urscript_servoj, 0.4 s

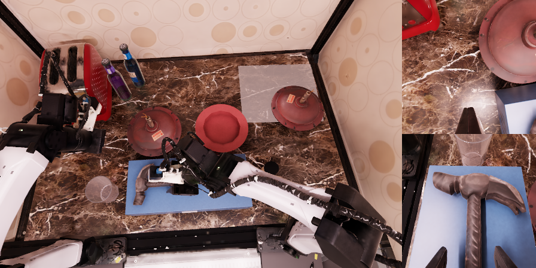R joints 56 91 56 -19 -26 -31, 182 52 122, -3 69 -72, 100 3 -2, 51. L joints -9 81 69 -58 1 4, 313 257 175, 35 -7 -93, -21 -98 0, 0. Camera 47 -44 800, 39 -1 -92, -6 -100 -2
servoj([0.9761, 1.5900, 0.9825, -0.3375, -0.4558, -0.5338]) # right
rq_move(117) # right
servoj([-0.1607, 1.4118, 1.2099, -1.0072, 0.0188, 0.0742]) # left
rq_move(255) # left

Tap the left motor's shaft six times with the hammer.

servoj([0.9936, 1.6350, 0.9397, -0.2211, -0.4258, -0.4993]) # right
rq_move(115) # right
